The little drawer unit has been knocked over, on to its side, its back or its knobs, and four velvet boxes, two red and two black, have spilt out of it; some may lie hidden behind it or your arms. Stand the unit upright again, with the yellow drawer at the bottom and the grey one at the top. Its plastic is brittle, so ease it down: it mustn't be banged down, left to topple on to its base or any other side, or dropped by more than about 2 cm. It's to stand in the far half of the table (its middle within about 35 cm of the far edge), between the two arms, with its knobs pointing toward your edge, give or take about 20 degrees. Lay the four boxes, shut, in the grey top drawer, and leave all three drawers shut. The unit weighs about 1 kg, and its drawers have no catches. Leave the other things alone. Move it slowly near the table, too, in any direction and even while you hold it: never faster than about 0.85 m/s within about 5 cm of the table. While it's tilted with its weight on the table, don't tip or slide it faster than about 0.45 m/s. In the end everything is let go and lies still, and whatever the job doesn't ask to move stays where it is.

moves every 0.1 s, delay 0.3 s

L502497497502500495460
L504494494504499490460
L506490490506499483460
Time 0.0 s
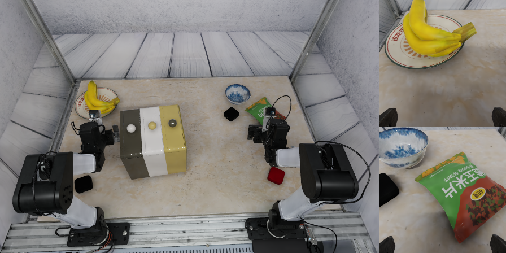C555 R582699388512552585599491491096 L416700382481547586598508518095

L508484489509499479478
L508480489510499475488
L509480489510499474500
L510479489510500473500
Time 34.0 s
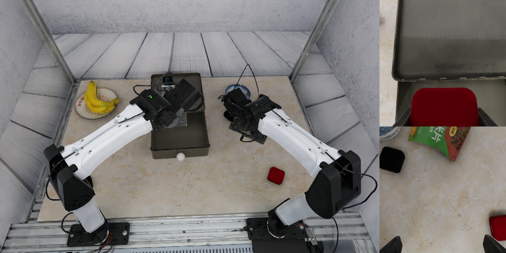C555 R561675368536586536582489444082 L489656365494578563600503506057

R498516549503507501500
R498517549503507501500
R499517548503508501500
R500519547502508501500
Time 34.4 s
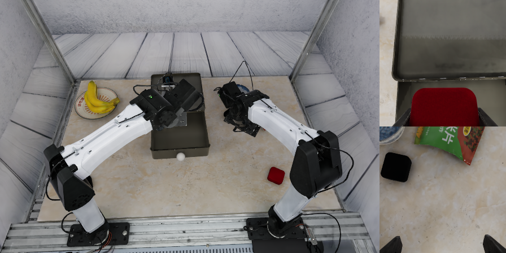C555 R559682379534588532580490441082 L489656365494578563600503506057

R501520547502508501500
R502519545502508501500
R503521544501508500500
R503520541501508500500
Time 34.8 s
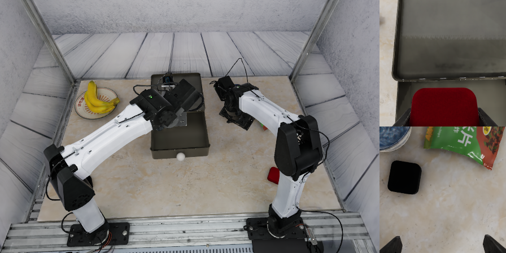C555 R556689390534590528577491436082 L489656365494578563600503506057

R504519537501507499500
R506517529500506499500
R508511519500504498500
R509509517500504497500
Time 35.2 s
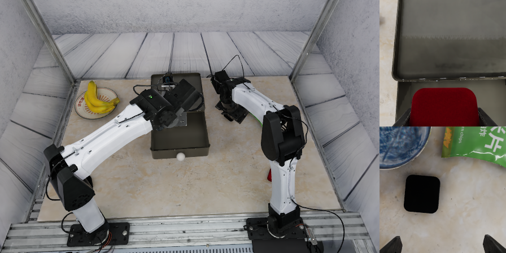C555 R553696403531592525572494431082 L489656365494578563600503506057

R510508517500504497500
R509510519500504497500
R510512517500504497500
R511511514499503496500
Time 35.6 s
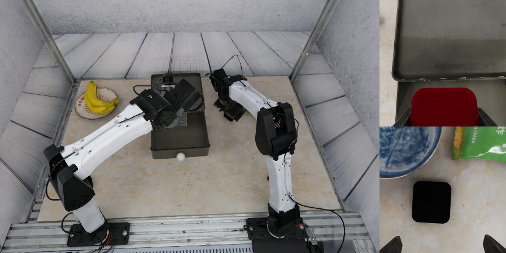C555 R553699406531592523571494429082 L489656365494578563600503506057

R510510514500503496500
R510509515500503496500
R510510514500503497500
R511509511500503496500
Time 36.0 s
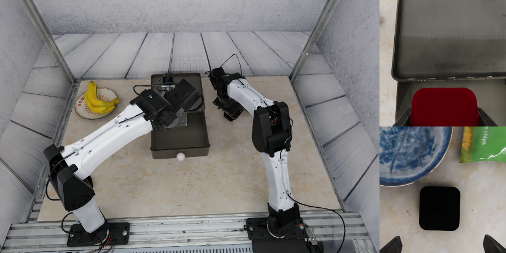C555 R552701410530593522569495428082 L489656365494578562600503506057

R512507509500503496500
R512506508500502496500
R512505508501502496500
R512506508501502496500
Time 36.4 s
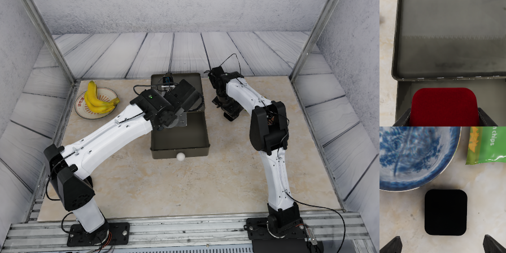C555 R552702411530593521568494427082 L489656365494578562600503506057

R512505508501502496500
R511505507501501496500
R508502505501501496500
R505499504501500497500
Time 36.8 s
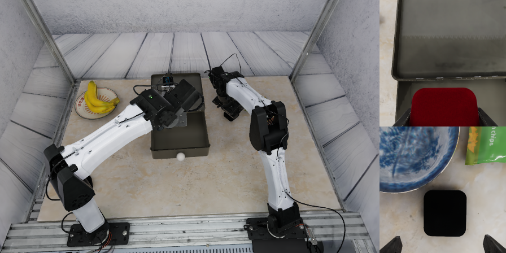C555 R552702412530593520568494427082 L489656365494578562600503506057

R502498503
R501498501
hold
hold
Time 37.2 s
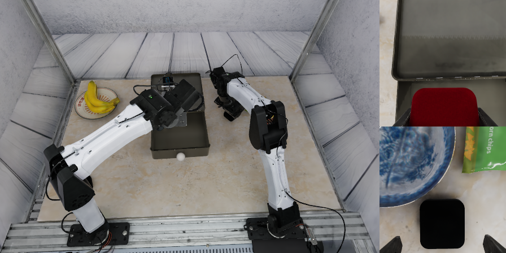C555 R555703413533592520566493425082 L489656365494578562600503506057

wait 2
R501509500500500500500 L497510500500499500490
R502518501500502500500 L494521499500498500490
R504527502 L495531500
R505533502 L499534503502498498490
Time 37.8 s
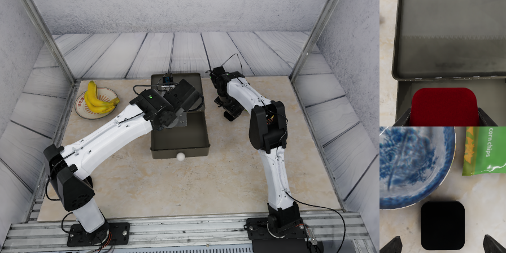C555 R555703413533592521566493426082 L489657364494578562600503506057

R505530502 L504532507503498496490
R505523502 L506530509504498495490
R502513503501501500460 L507520510505498494490
R501507502501500500460 L507512510505498494490
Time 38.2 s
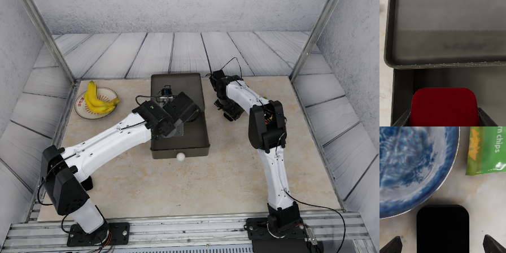C555 R556709414534592520566492425082 L485668362490580559600508506057

R501506500500500500480 L506502509505498494490
R501506500500500500488 L505498508504498495490
R499493497500500500488 L504496507503498496514
R497479494499500500488 L503496506503498497511
